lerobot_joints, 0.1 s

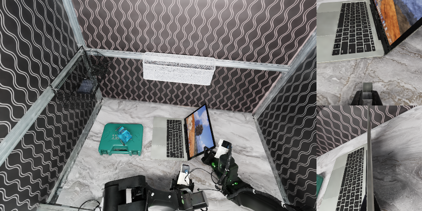R joints 27 78 24 33 9 38, 355 -158 128, 90 27 -35, 5 -84 -53, 3. L joints -76 111 59 -9 -58 -56, 236 -40 58, 88 -3 -48, -5 -100 -2, 13. Camera -60 76 876, 67 5 -74, 11 -99 3
{"right_j1.pos": 27.0, "right_j2.pos": 77.7, "right_j3.pos": 24.2, "right_j4.pos": 33.4, "right_j5.pos": 9.1, "right_j6.pos": 37.8, "right_grip.pos": 3, "left_j1.pos": -75.9, "left_j2.pos": 111.3, "left_j3.pos": 59.0, "left_j4.pos": -8.8, "left_j5.pos": -57.7, "left_j6.pos": -56.4, "left_grip.pos": 14}

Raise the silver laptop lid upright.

{"right_j1.pos": 26.6, "right_j2.pos": 76.0, "right_j3.pos": 24.7, "right_j4.pos": 29.4, "right_j5.pos": 9.0, "right_j6.pos": 37.1, "right_grip.pos": 0, "left_j1.pos": -75.9, "left_j2.pos": 111.3, "left_j3.pos": 59.0, "left_j4.pos": -8.8, "left_j5.pos": -57.7, "left_j6.pos": -56.4, "left_grip.pos": 7}
